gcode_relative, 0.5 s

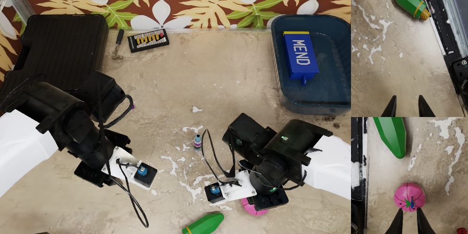R 155 -122 88, -9 3 -100, 96 25 -8, 19. L 174 161 160, -12 -26 -96, -91 41 1, 30. Camera 18 24 703, 47 5 -88, 3 -100 -4

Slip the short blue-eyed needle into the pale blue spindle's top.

T1 G91 G1 X-0.5 Y-1.3 Z-12.8 A0.0 B0.0 C0.0 S18.6
T2 G91 G1 X0.6 Y-0.2 Z0.7 A-0.1 B-0.1 C0.0 S29.5
